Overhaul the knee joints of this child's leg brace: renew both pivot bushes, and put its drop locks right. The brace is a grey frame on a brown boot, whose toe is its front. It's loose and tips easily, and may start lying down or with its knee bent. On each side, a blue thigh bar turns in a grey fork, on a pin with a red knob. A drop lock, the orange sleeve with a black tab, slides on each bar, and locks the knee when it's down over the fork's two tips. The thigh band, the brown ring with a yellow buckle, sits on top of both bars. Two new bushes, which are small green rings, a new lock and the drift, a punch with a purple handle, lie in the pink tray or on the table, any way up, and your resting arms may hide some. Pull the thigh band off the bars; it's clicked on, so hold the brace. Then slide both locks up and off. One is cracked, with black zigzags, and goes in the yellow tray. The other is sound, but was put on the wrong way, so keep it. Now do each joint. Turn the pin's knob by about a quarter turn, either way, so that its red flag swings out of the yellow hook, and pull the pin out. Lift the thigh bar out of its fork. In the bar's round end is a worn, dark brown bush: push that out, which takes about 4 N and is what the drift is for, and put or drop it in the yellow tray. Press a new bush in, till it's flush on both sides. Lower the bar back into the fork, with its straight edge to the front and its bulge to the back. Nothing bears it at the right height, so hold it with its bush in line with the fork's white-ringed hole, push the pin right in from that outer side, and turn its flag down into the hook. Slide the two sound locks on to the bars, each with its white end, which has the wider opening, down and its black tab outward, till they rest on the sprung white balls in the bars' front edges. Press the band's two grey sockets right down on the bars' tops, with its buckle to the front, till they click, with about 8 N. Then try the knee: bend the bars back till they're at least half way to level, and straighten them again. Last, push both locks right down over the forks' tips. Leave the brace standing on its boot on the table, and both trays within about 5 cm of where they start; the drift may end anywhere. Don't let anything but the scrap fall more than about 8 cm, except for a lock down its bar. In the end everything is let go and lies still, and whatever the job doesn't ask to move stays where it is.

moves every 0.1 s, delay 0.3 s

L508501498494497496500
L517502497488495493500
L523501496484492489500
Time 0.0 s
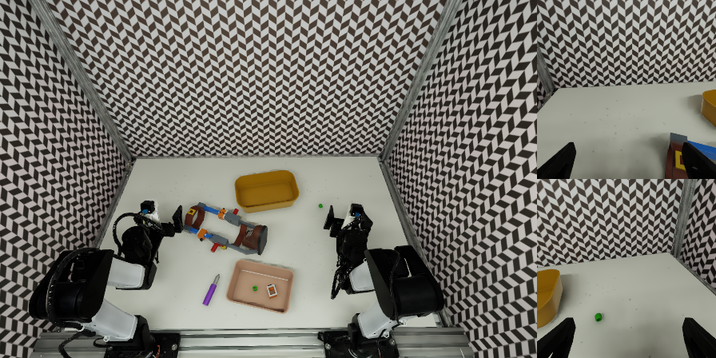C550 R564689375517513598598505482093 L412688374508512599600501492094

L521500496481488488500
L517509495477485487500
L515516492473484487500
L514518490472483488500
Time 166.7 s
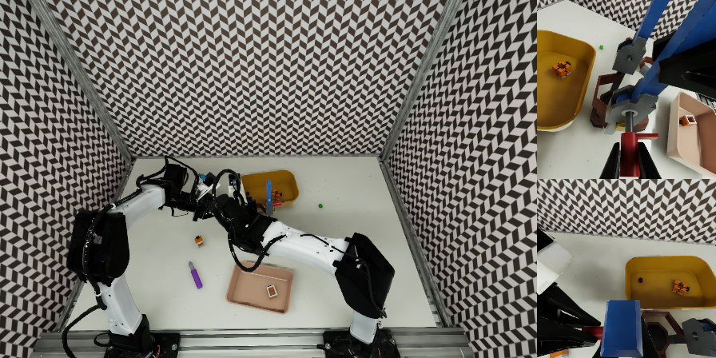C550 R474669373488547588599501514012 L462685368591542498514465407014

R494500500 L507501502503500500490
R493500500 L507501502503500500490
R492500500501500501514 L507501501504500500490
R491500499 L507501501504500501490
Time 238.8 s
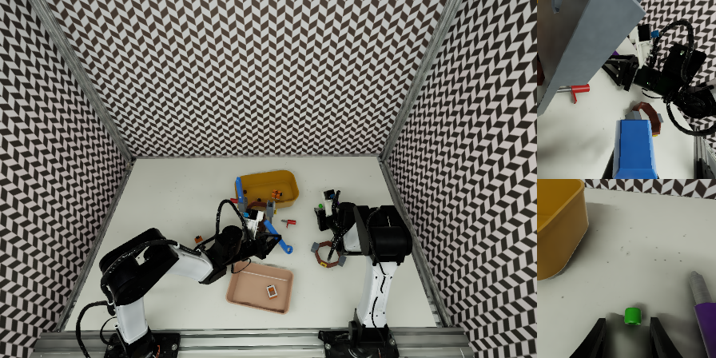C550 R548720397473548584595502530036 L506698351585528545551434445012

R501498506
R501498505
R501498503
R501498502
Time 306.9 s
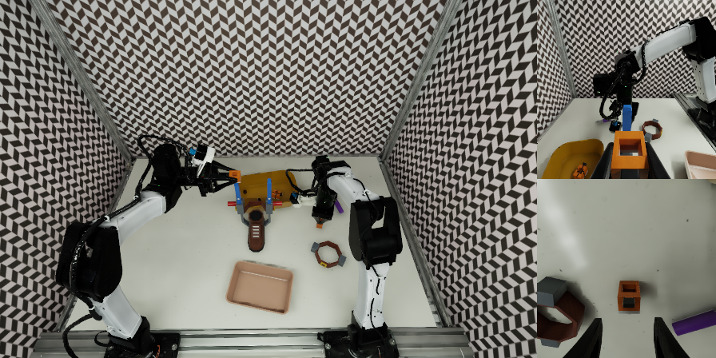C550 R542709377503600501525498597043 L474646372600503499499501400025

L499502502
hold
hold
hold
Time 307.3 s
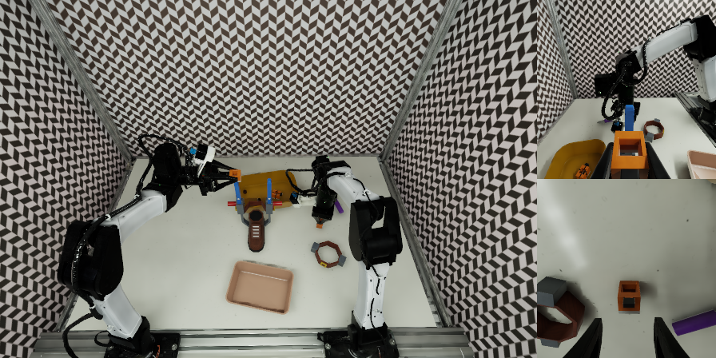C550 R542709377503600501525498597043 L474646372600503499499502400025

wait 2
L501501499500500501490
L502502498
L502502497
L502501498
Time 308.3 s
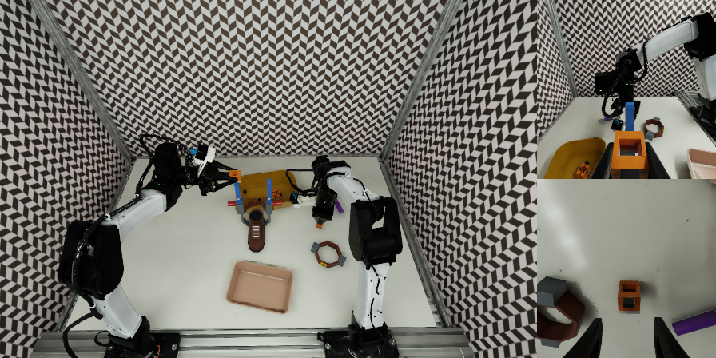C550 R542709377503600501525498597043 L474647373600504499499502400025

L501511498
L502512498
L502514498
L502515498
L501514498
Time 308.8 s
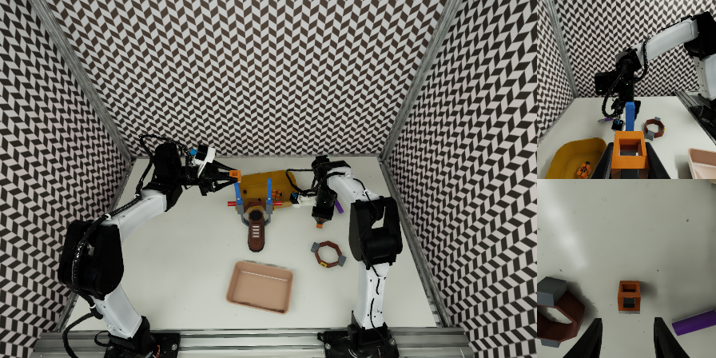C550 R542709377503600501525498597043 L474648373600504499499502400025

L501514498
L501514498
L501513498
L501511497
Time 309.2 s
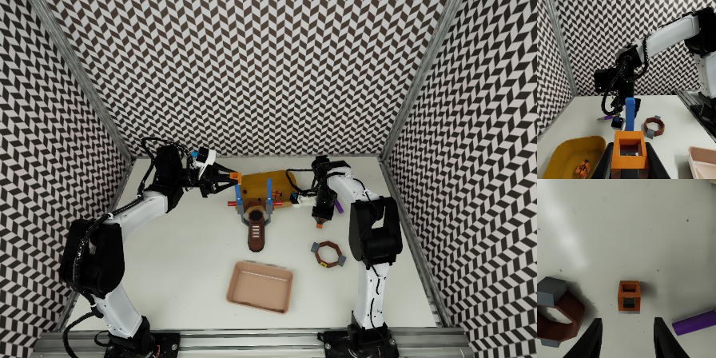C550 R542709377502600501525498597043 L474650373600504499499502400025

L501509497
L501507497
L501507497
L501507497
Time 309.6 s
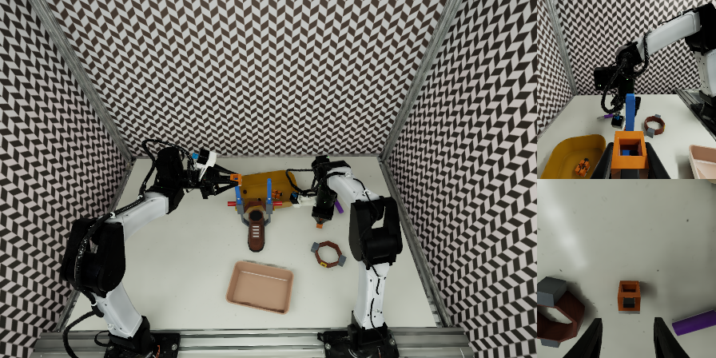C550 R542709377502600501525498597043 L474652373600504499499502400025

L501505498
L501502499
hold
hold
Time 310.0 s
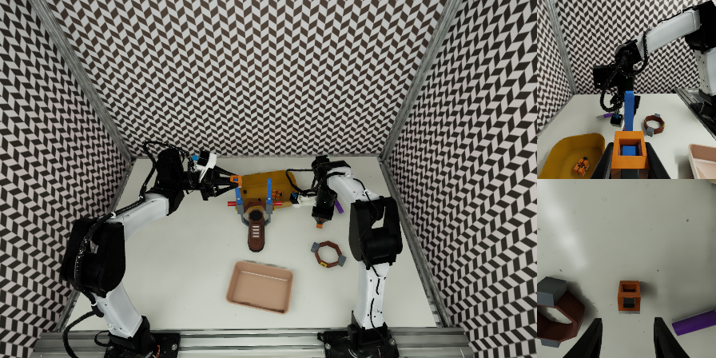C550 R542709377502600501525498597043 L474653372600504499499502400025

R502509501 L501510501
R504518501 L501520501
R505524501500501499500 L501529502
R504526504 L501533502
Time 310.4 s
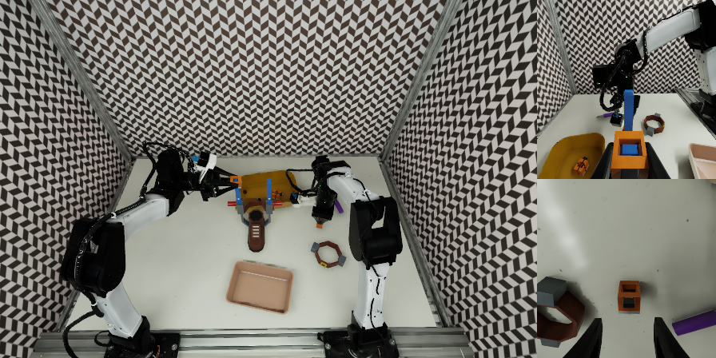C550 R542710377503600501525498597043 L474653372600504499499502400025

R504523507 L501528502501500501490
R504523507 L500523502
R504523506 L500512502503500500490
R505524504 L500507501
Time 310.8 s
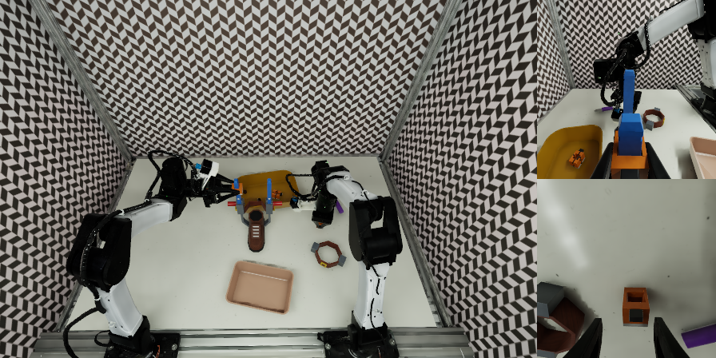C550 R542714376503600501525499597043 L474663372600504499499499400025

R505520503 L500502500
R505516503
R504512503 L500500500501500500520
R504511503 L500500500501500500520
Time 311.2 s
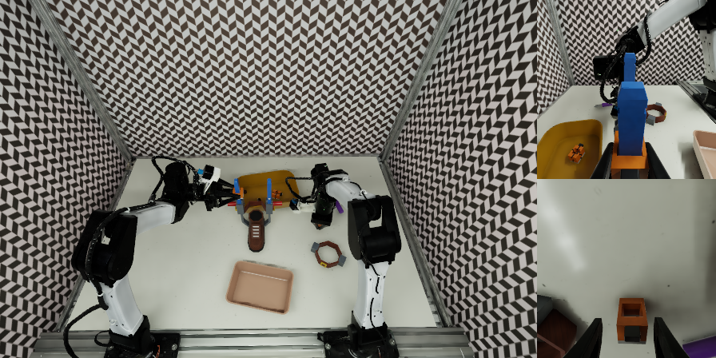C550 R542718377502600502525497597043 L474668372600505499499501400025

R504511501 L500500500500500500517
R504511501
R504509501
R503505501
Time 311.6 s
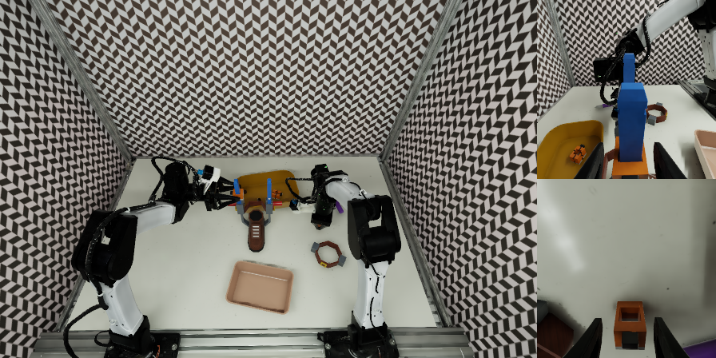C550 R542719377502600503525497597043 L474667372600505499499503400043

R502501501 L488501501
R501500501 L476501502
R501499501500500500460 L469500501
R501499501500500500460 L467499499
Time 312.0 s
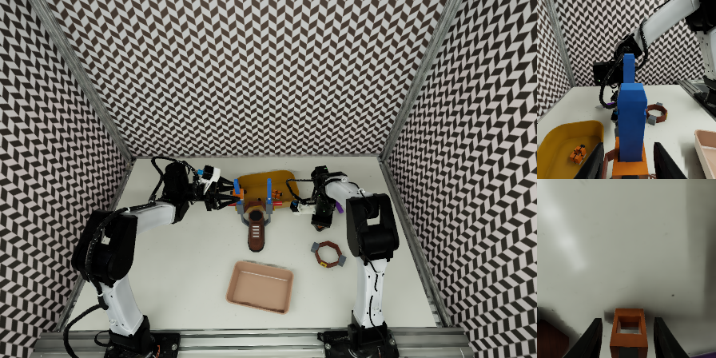C550 R543722377503600501526499597043 L474667372600505499499503400043

R501499500500500500477 L480498495
R500499500500499500477 L491495492500503500500
R500490500501500500477 L498493491500503500500
R500481500501500501490 L499491492
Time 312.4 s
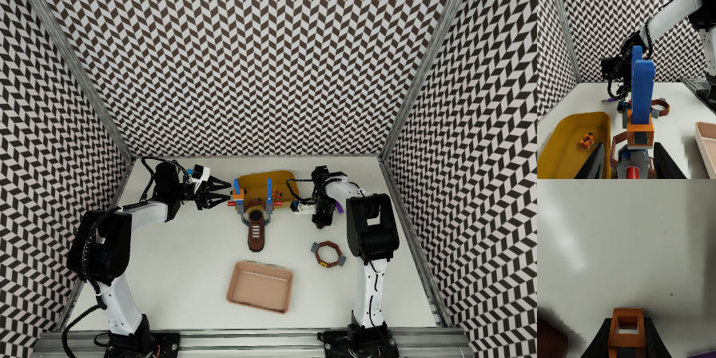C550 R544722377503600501526498597024 L465669375600505502502502400043

R499478500504502504490 L499490492
R498475501507504507490 L499488493501502499500
R496474500510507512490 L499488494502502499500
R493476500513508516490 L500492496
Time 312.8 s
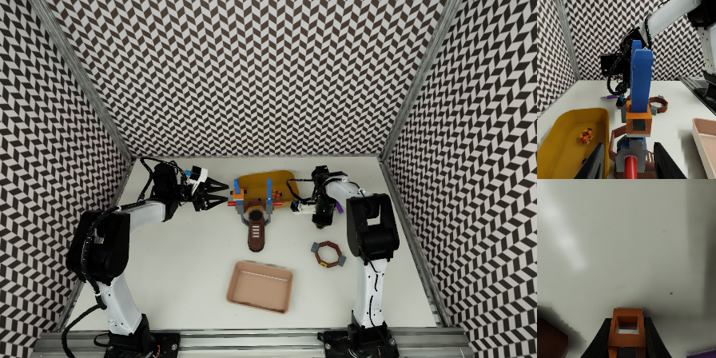C550 R544722377503600501526498597024 L464670374600506502502501400043

R488474503515510520490 L500497498
R484472506517510523490
R480464510518510526490
R477458511519509527490
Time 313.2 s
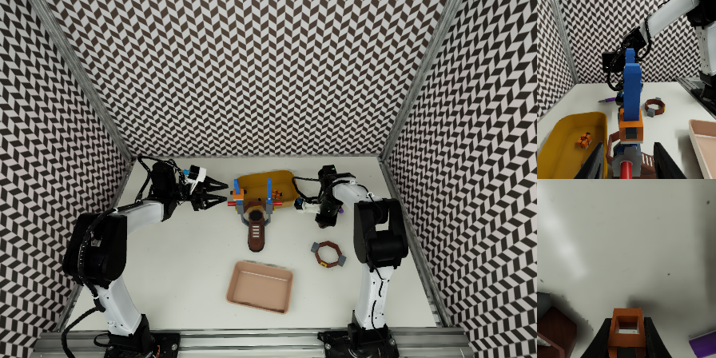C550 R545717375496600506531496595024 L464667373600505500500503400043

R474451512518508529490
R471446511518507530490
R470443511516505530490
R470441509515503529490
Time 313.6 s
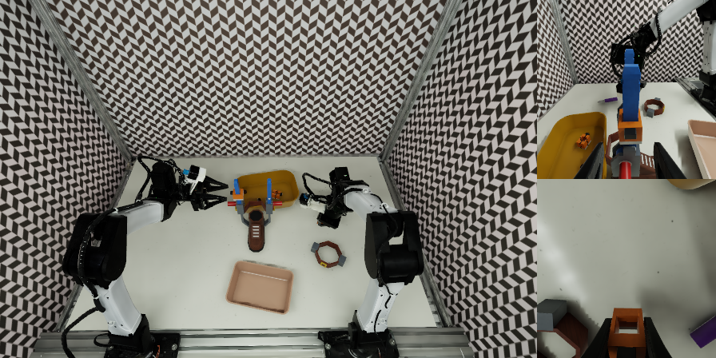C550 R542710375478595520542491590024 L464667373600505499499502400043

R474449508513502524490
R474449505512501524490
R474447503511500524490
R475447503511499523490
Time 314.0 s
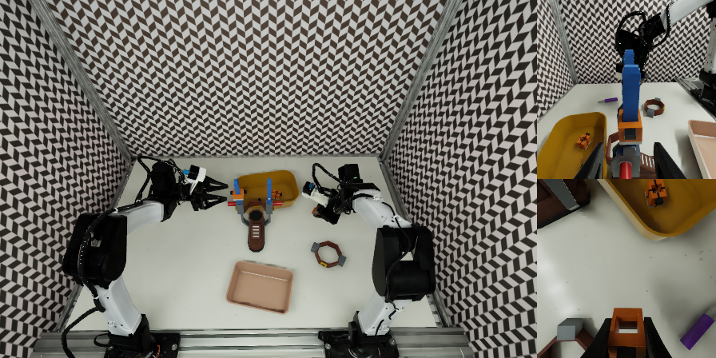C550 R537697378458585533550491586024 L464667373600505499499503400043

R474443502511498523490
R472440501511496523490
R472438501511495523490
R470434500512494524490
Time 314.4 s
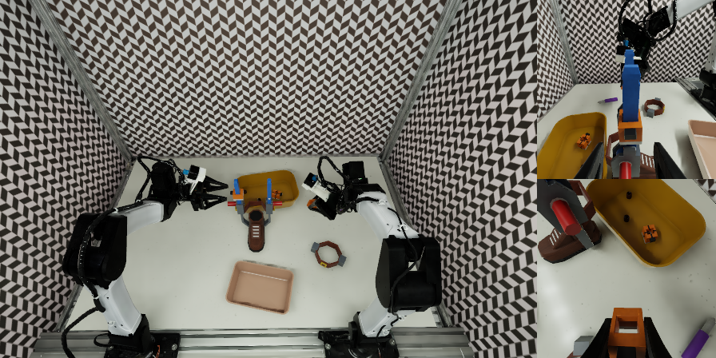C550 R531687378445574539553494585024 L464667373600505499499503400043

R469429501513493524490
R469427500513492524490
R468425499513490523490
R466425495513489523490
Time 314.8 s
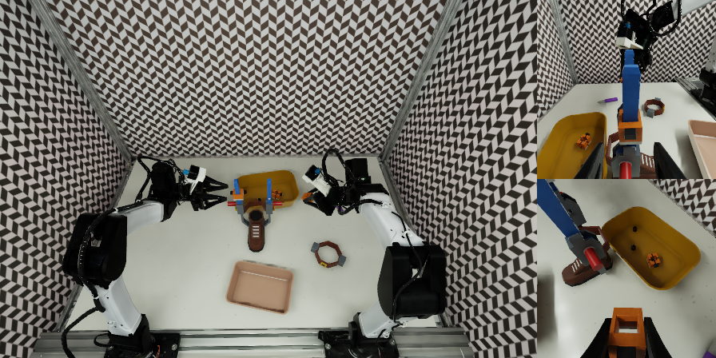C550 R526676378433562541552500585024 L464667373600505499499503400043

R467429493513488522490
R466430490513486522490
R465428490514484523490
R468435489513485520490
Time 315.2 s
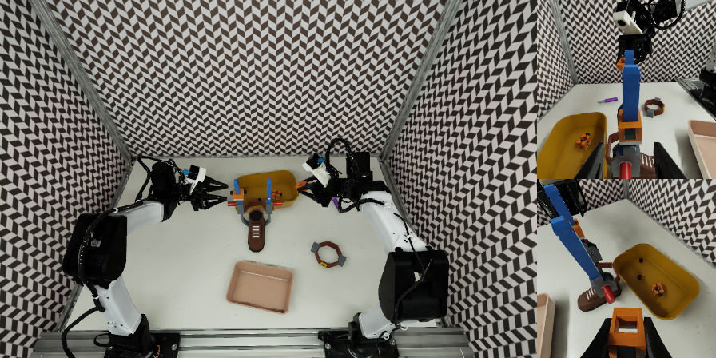C550 R521665379423549541549504587024 L464667373600505499499503400043

R467438488514483520490
R466442487513480520490
R465450487513478518490
R466460488512478516490
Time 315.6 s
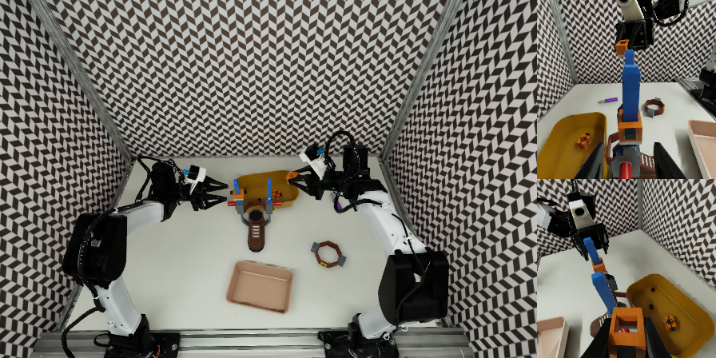C550 R512651379411530535539508592024 L464667373600505499499503400043

R471471488512479514490
R474476488512480512490
R479484488511482509490
R483491487510485507490
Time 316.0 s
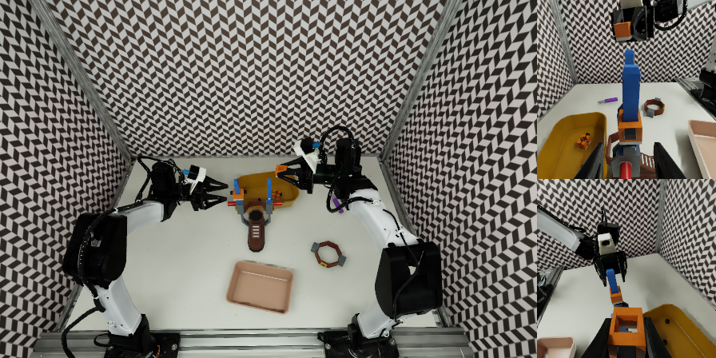C550 R502643377404514522523508597024 L464667373600505499499503400043

R486493488509487505490
R490492488508490504490
R492494489506492503490
R494496489505494502490
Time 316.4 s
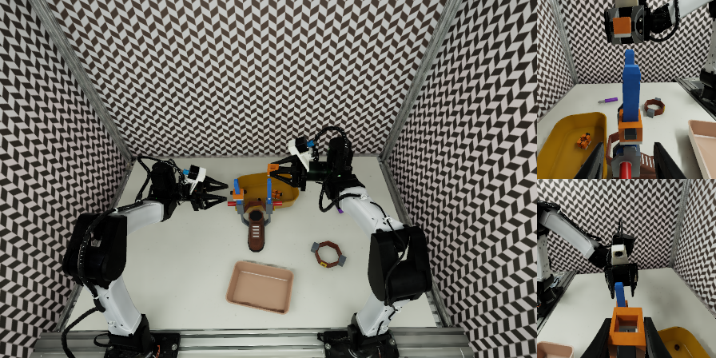C550 R497642377401506510511504599024 L464667373600505500499503400043

R494500490504495502490
R494504491503495501490
R494504492503496501490
R494500492503496501490
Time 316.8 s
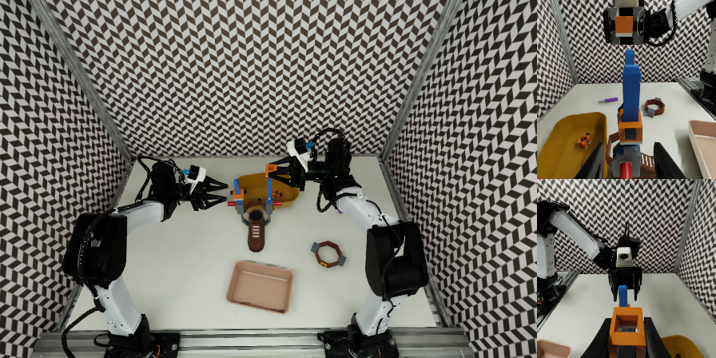C550 R496641376400503505505500600024 L464667373600505500499503400043

R494497491503496501490
R494496492503496501490
R495496492503497501490
R495496493503497501490
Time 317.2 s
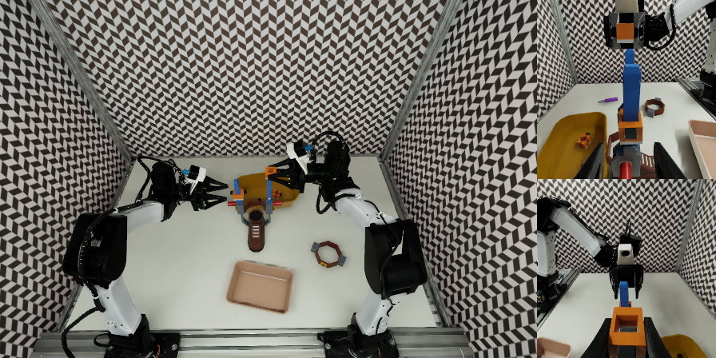C550 R496644376400503504504500600024 L464667373600505500499503400043

R496496493502498501490
R498497495
R500498497
R500497499
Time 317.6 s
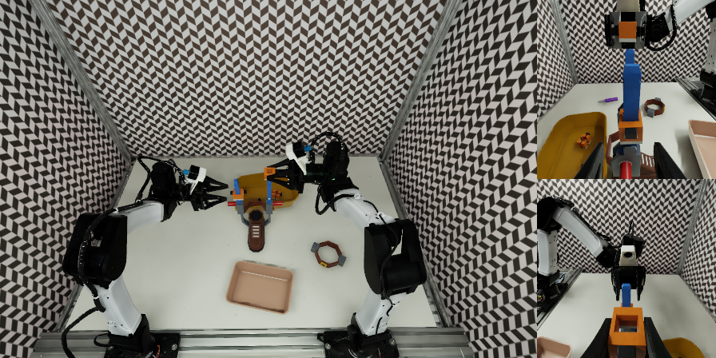C550 R494643375400502502502498600024 L464667373600505500499503400043

R500497499
R500497499
R500497499
R500497499
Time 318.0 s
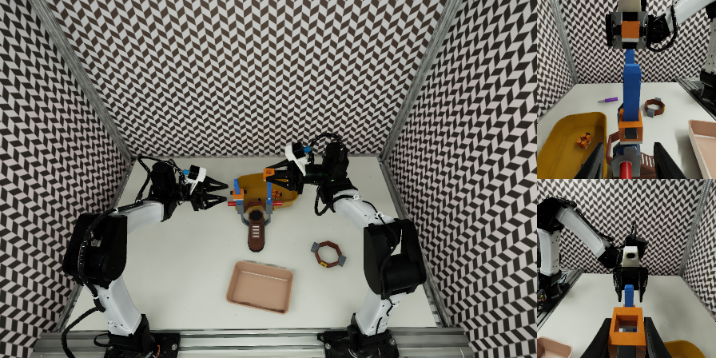C550 R494643374400502501501498600024 L464667373600505500499503400043

R500498499
R500498500
R500498500
R500498499
R501498499
R501498499
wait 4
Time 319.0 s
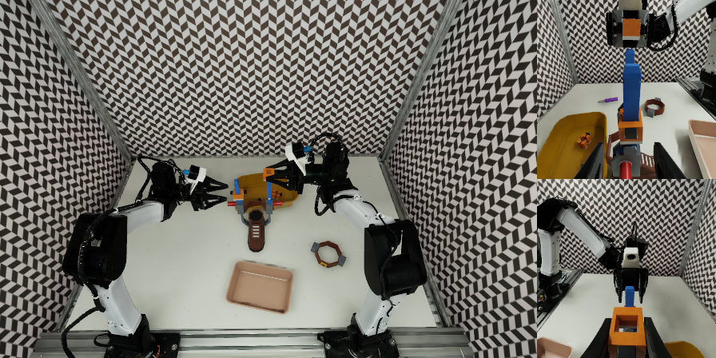C550 R494642374400502501501497600024 L464667373600505500499503400043

R501503502
R502504503499500499490
R503506503
R503508504498499499490
R502508504
R501509504498499499490
R501509505
R502509505
